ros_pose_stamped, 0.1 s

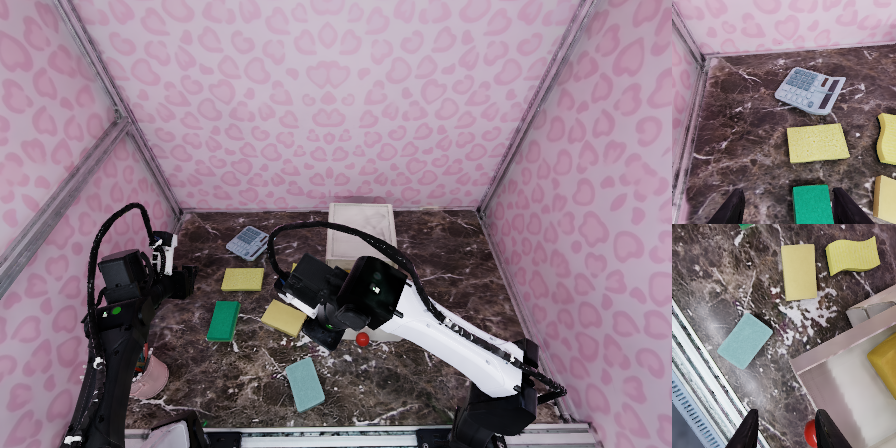R 182 13 289, 25 27 -93, 86 -50 9, 36. L 342 351 239, 81 -7 -59, -9 -100 0, 54. Camera -78 -12 896, 65 -1 -76, -1 -100 0
right_pose: {position: {x: 0.1824, y: 0.0126, z: 0.2891}, orientation: {x: -0.848, y: -0.496, z: -0.179, w: 0.053}}
right_gripper: {position: 0.0363}
left_pose: {position: {x: 0.3423, y: 0.3506, z: 0.2385}, orientation: {x: 0.890, y: -0.040, z: 0.454, w: 0.019}}
left_gripper: {position: 0.0544}

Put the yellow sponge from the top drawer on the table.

right_pose: {position: {x: 0.2033, y: -0.0156, z: 0.2863}, orientation: {x: -0.790, y: -0.588, z: -0.166, w: 0.046}}
right_gripper: {position: 0.0339}
left_pose: {position: {x: 0.3426, y: 0.3507, z: 0.2386}, orientation: {x: 0.890, y: -0.040, z: 0.454, w: 0.019}}
left_gripper: {position: 0.0553}
